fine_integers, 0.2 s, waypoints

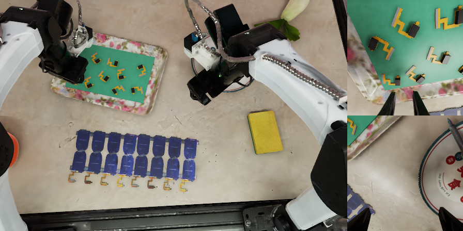R 348 -153 90, 10 23 -97, 58 -80 -13, 92. L 421 191 48, -1 -3 -100, -50 -86 4, 27. Camera 92 -29 750, 27 -4 -96, -11 -99 2
34766,-15286,8965,-28014,-8854,-2483,9191,42056,19129,4762,29982,-8119,-61,2693

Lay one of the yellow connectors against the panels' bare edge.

36471,-17412,8893,-27073,-11350,-2202,9224,42263,19979,3940,30220,-8182,-234,2644
